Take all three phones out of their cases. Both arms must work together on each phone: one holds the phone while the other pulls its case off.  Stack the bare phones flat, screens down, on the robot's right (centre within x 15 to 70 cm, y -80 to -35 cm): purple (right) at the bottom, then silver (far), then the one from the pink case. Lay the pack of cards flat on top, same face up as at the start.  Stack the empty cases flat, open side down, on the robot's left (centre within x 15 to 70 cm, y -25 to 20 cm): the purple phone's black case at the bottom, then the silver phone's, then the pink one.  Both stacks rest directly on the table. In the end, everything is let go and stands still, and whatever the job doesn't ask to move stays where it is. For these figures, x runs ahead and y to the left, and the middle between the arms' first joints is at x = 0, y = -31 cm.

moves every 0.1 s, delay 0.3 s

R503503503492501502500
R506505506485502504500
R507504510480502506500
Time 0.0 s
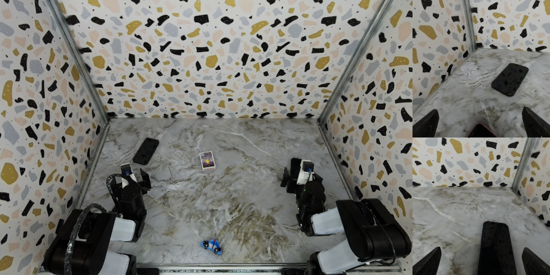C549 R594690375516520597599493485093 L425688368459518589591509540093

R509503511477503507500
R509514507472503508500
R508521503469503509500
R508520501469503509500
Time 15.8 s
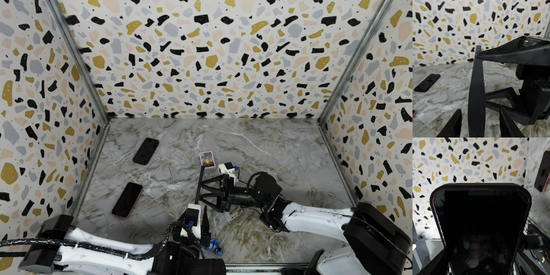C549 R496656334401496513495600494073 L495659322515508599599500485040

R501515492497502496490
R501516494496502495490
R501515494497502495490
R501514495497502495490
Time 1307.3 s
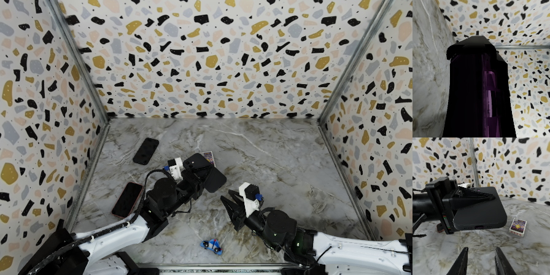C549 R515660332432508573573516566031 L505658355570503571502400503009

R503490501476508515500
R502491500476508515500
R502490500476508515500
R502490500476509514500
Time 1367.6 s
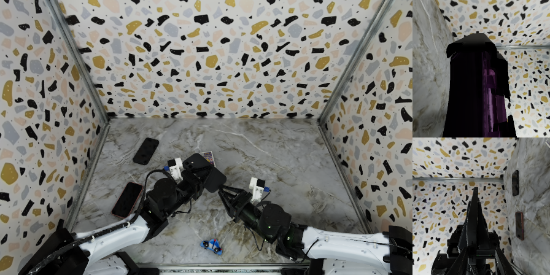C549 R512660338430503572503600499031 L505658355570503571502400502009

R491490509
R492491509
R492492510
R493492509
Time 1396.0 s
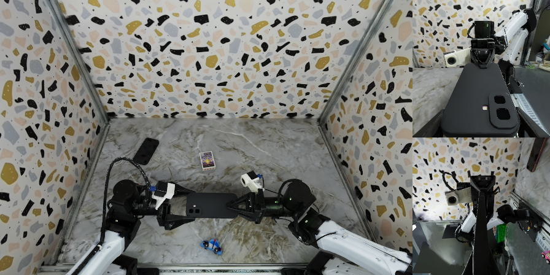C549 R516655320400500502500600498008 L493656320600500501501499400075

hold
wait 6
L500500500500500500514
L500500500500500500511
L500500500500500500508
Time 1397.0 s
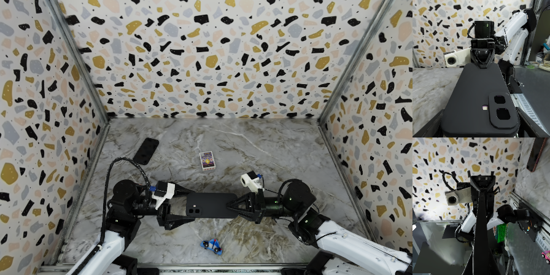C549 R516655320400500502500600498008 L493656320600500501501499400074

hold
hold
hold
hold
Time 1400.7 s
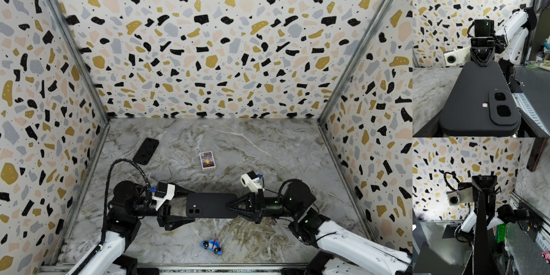C549 R516655320400500501500600498008 L493657320600500501501499400075

hold
hold
L500500500500500500490
hold
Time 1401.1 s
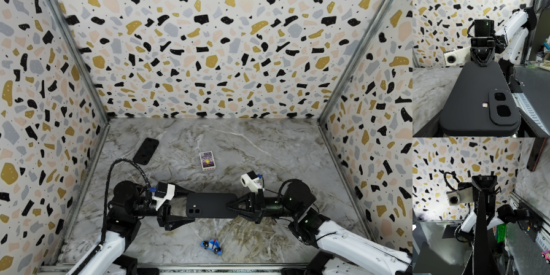C549 R516655320400500501500600498008 L493657320600500501501499400074

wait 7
R500500494 L501499493
R500500487 L501499487
R501500482 L501501482
R502499480 L501501480
R502500481 L502501481
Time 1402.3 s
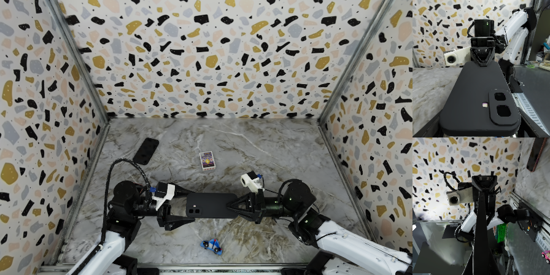C549 R516654320400500502500600498008 L493657320600500501501499400074

R502501481 L502502482
R502502481 L501502481
R501503482 L501503481
R501503482 L501503481
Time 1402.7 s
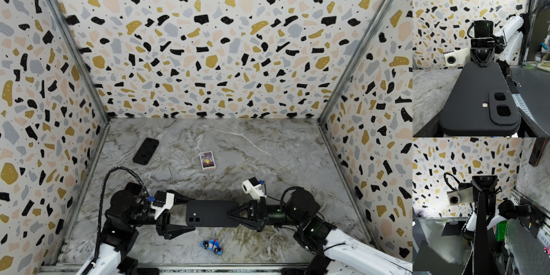C549 R516653313400500501500600499008 L493656313600499501501501400074

R501503482 L501503482
R502502482 L501502482
R502503482 L501503481
R501503483 L501503482
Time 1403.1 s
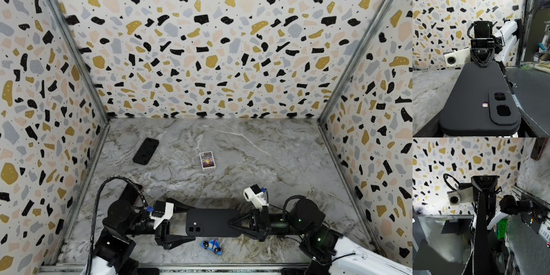C549 R516653307400500501500600499008 L494655307600499501501501400074

R501503485 L501503485
R501503488 L501503488
R500503493 L500503493
R500502494 L500502494
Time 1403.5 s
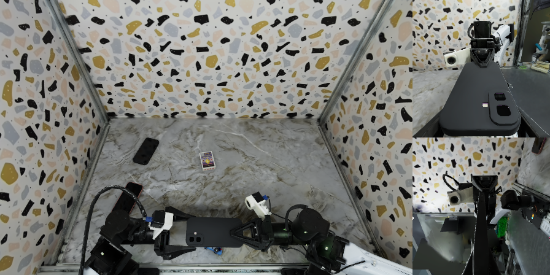C549 R517653300400500501500600499008 L494655300600498501501501400074

R500502494 L500502493
R500502492 L500502491
R500502492 L499501491
R500502493 L499501493
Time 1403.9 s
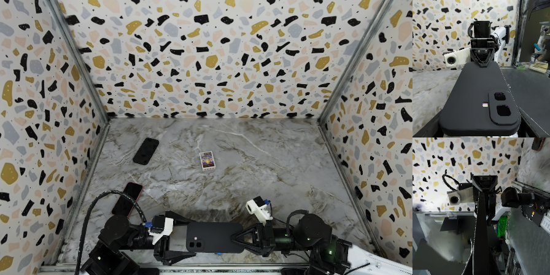C549 R517653297400500502500600499008 L494655297600498500500501400074

R499501496 L499501496
hold
hold
hold
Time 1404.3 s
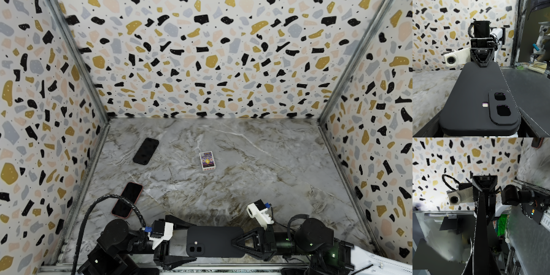C549 R517653295400501502501600499008 L495656295600498500500501400074

hold
hold
hold
hold
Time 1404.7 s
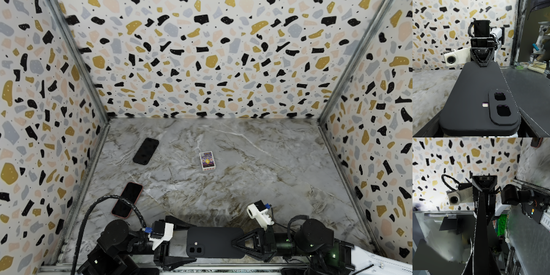C549 R517653295400501502501600499008 L495656295600499500500500400074

L500498500
L500497500
L500497500
L500498500
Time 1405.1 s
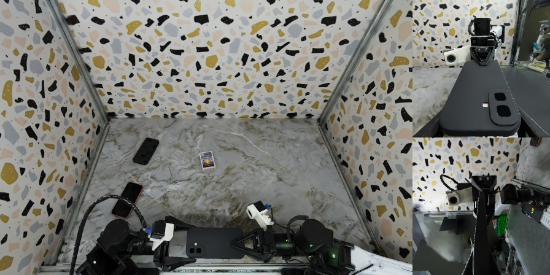C549 R517654294400501502501600498008 L494657294600500500500499400074

L500498500
R502498500 L499497500
R503498500 L498497500
R502499501 L498498500
R502499501 L498498499
R502499500 L498498500
R502499499 L498498500
R502499499 L498497500
R502499500 L498497500
R502499500 L499497500
R502499500 L499497500
R502499499 L499497500
R502499499 L499497500
R502499499 L499497500
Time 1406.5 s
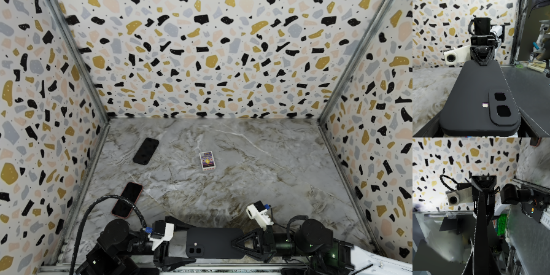C549 R517654294400501502501600498008 L494657294600501500500499400074

R502499499 L499497500
R502499500 L499497500
R503499499 L498497500
R504499499 L497497500
R504499499 L497497499
R504499499 L497497499
R504499499 L497497499
R504499499 L497497499
R504498499 L497497499
R504498499 L497496499
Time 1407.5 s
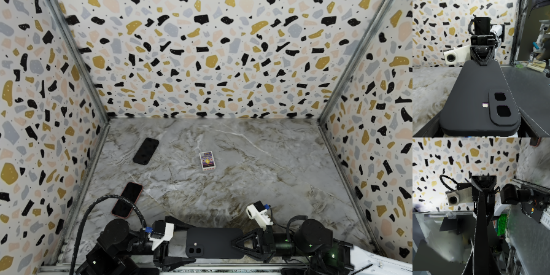C549 R517654294400501502501600498008 L494657294600501500500498400074

R504498499 L497496499
R505498499 L498496499
R505498499 L498496499
R505498499 L498496499
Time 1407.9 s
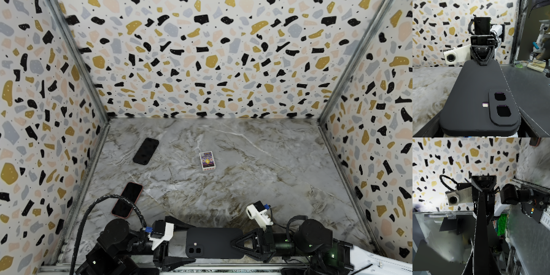C549 R517654294400502502501600497008 L494657295600501500500498400074

R505498499 L498496499
R505498499 L498496499
R505498499 L498496499
R506498499 L497496499
R507498499 L496496499
R507498499 L496496499
R507498499 L496496499
R506498499 L496496499
R507498499 L496496499
R507498499 L496496499
R507498499 L496496499
R507498499 L496496499
R507498499 L496496499
R507498499 L496496499
R507498499 L496496499
R507498499 L496496499
R507498498 L496495499
R507497498 L496496499
R508498499 L495495499
R509497499 L494495499
R509498499 L494495499
R509497498 L494495499
R500500500500500500493 L500500500500500500490
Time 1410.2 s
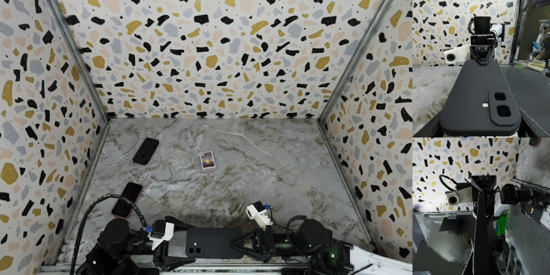C549 R517654295400502502502600497008 L494657295600502500500498400074

R500500500500500500493 L500500500
R497497500 L504499501
R496497500 L505499500
R496499501 L504499501
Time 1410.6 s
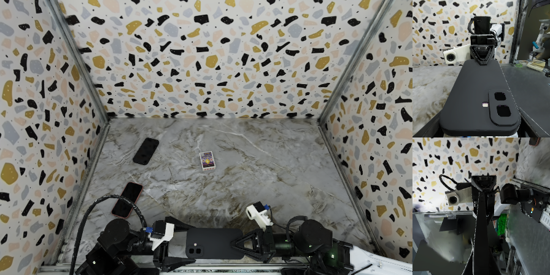C549 R517654294400502502502600497008 L494657294600502500500498400074

R496497501 L504500502
R496498500 L504501502
R496498500 L504501502
R497498500 L503501502
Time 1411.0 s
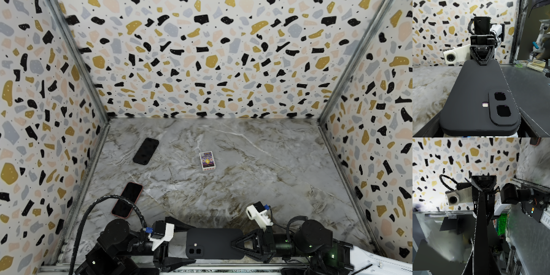C549 R517654294400501501501600497008 L494657294600502500500498400074

R498498500 L502501502
R498498500 L502501502
R498498500 L502501501
R498498500 L502501501
R498498500 L502501502
R498498500 L502501502
R498498500 L502501502
R498498500 L502501501
R498498500 L502501501
R498498500 L502501501
R498498500 L502501501
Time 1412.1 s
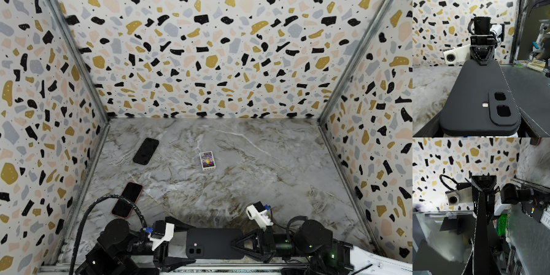C549 R517654294400501502501600497008 L494657294600502500500498400074

R498498500 L502501501
R498498500 L502501501
R498498500 L502501501
R499498500 L501501501
R500498500 L500501501
hold
hold
R500498501
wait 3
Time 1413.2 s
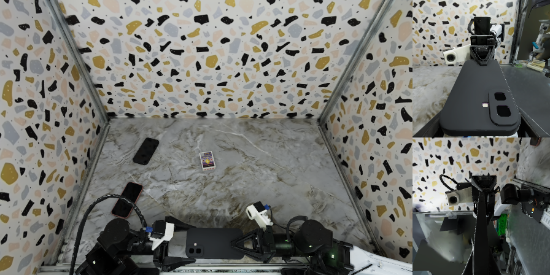C549 R517654294400501502501600497008 L494657294600502500500498400074

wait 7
R499499499 L502501500
R498499499 L503501500
R497499499 L504501500
R496499500 L505501501
R495499501 L505502501
R495499501 L504503501
R495500501 L504503501
R495501501 L504504501
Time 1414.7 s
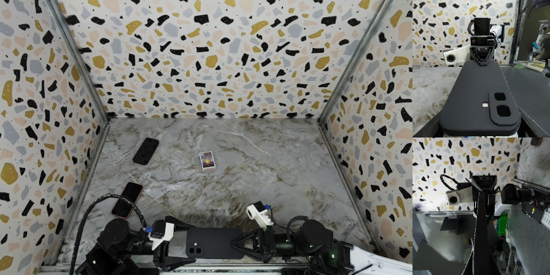C549 R517654294400500502500600498008 L494656294600501500500498400074

R495501501 L504505501
R495501501 L504505501
R495501501 L504505501
R495501501 L504506501
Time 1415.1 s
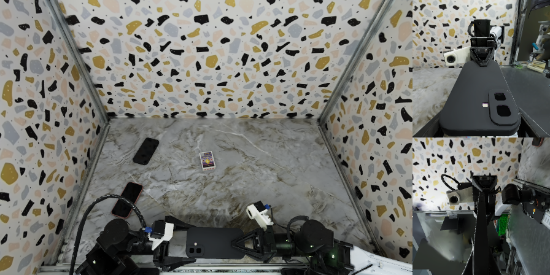C549 R517653294400500502500600498008 L494656294600500500500499400074

R495502501 L504506501
R495502501 L504506501
R495502501 L504506501
R495502501 L504506501
R495502501 L504506501
R495502501495500499493 L504507501502500502490
R495502501492500499493 L504507501505500502490
R495502501488500499493 L504507501509500502490
R495502501485500498493 L504507501512500502490
R495502501485501498493 L504507501512500502490
R495502501486501499493 L504507501511500502490
R495502501486501499493 L504507501511500502490
R495503500486500498493 L504507501511500502490
R495502500486500499493 L504507501511500502490
R495502500486500499493 L504507501511500502490
R495502500486500499493 L504507501511500502490
R495502500486500498493 L504507501511500502490
R495502500486500498493 L504507501511500502490
R495502501486500498493 L504507501511500502490
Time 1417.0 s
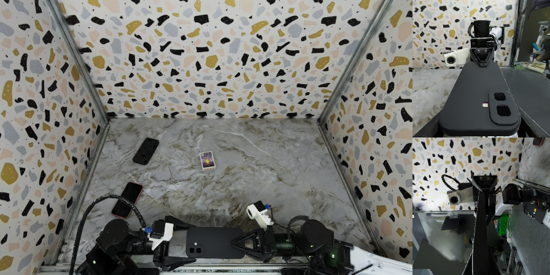C549 R517653294400499501499600498008 L494655294600500500500500400074

R495502501486501499493 L504507501511500502490
R495502501486501499493 L504507501511500502490
R495503501486501498493 L504507501511500502490
R495503500487500498493 L504507501511500502490
R495502500490500499493 L504507501508500502490
R495502500494500499493 L504507501504500502490
R495503500497500499493 L504507501501500502490
R495503500500500499493 L504507501498500502490
R495503500503500499493 L504507501494500502490
R495503501506500498493 L504507501491500502490
R495503501509501498493 L504508501488500502490
R495504501512501498493 L504509501484500503490
R495505501511501498493 L503510501484500503490
R495506500511500497493 L503512502484500504490
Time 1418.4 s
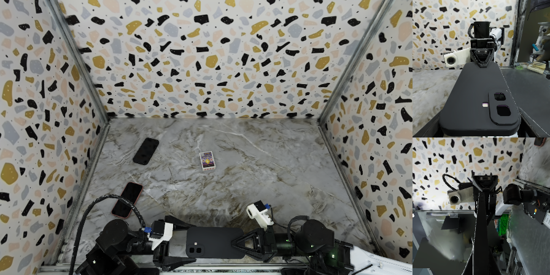C549 R517653294400499501499600499008 L494655294600499500500500400074

R495507500510500497493 L503513502483500505490
R495508501510500496493 L503514502483500505490
R495508501509501496493 L503515502483500505490
R495508501509501496493 L503516502483500505490
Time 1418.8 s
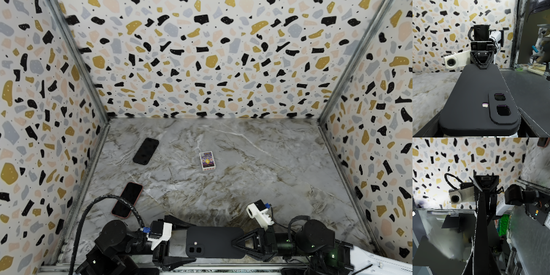C549 R517652294400497501497600501008 L494653294600497500500501400074

R495509501509501496493 L503516502483500506490
R495509501509501496493 L503516502483500506490
R495509501509501496493 L503517502483500506490
R495509501509501496493 L503517502483500506490
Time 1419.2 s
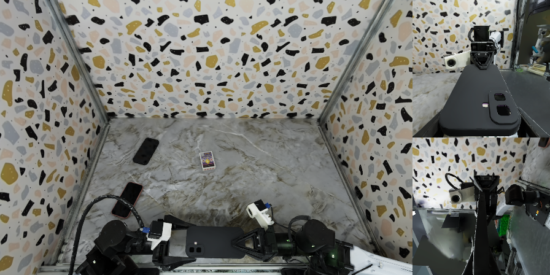C549 R517651294400497501497600502008 L494653294600496500500501400074

R495509501509501496493 L503517502483500506490
R495509501509501496493 L503517502483500506490
R495509501508501496493 L503517502483500506490
R495509501505500496493 L503517502486500506490
R495509501501500496493 L504517502489500506490
R495509501498500496493 L503517502493500506490
R495510501495501496493 L503517502496500506490
R495509501495501496493 L504517502496500506490
R495510501495501496493 L504517502496500506490
R495510501496500496493 L503517502496500506490
R495510501496500496493 L503517502496500506490
R495509501496500496493 L504517502496500506490
R495509501496501496493 L503517502496500506490
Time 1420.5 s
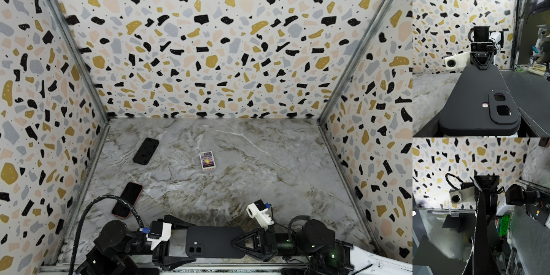C549 R517651294400497501497600501008 L494653294600496500500502400074

R495509501496501496493 L503517502496500506490
R495510501496501496493 L504517502495500506490
R495509501496500496493 L504517502495500506490
R495509501496500496493 L503517502496500506490
R495510501496500496493 L503517502496500506490
R495509501496501496493 L503517502496500506490
R495510501496501496493 L503517502496500506490
R496509501496501496493 L503517502495500506490
R497509501496500496493 L502517502495500506490
R497510501496500496493 L501517502496500506490
R498510501496501496493 L501517502496500506490
R498509501496501496493 L501517501496500506490
R498510501496501496493 L501517500495500506490
R498509501496501496493 L501517501495500506490
R498509501496501496493 L501517501496500506490
R498510501496501496493 L501517501496500506490
R498510501496501496493 L501517501496500506490
R498510501496501496493 L501517501495500506490
R498509501496500496493 L501517501495500506490
R498509501496500496493 L501517500496500506490
R498509501496501496493 L501517500496500506490
R498509501496501496493 L501517501496500506490
R498509501496501496493 L501517502495500506490
R498509501496501496493 L501517501495500506490
R498509501496501496493 L501517500495500506490
R498509508496501496493 L501517508496500506490
R498509516496501496493 L501517516496500506490
R498509521496500496493 L501517522496500506490
R498508522496499496493 L502516524496500505490
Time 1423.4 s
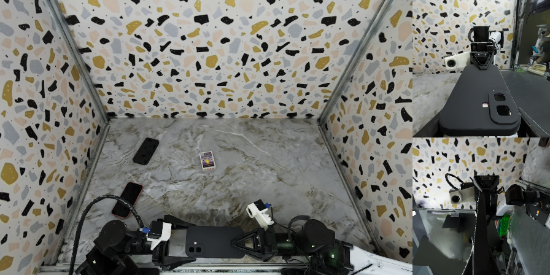C549 R517651294400497501497600501008 L494653294600496500500502400074

R498507521496499496493 L502514523496500504490
R498506521496499497493 L501512523496500503490
R498504521496499497493 L501510523497500503490
R497503522497500498493 L501509522497500502490
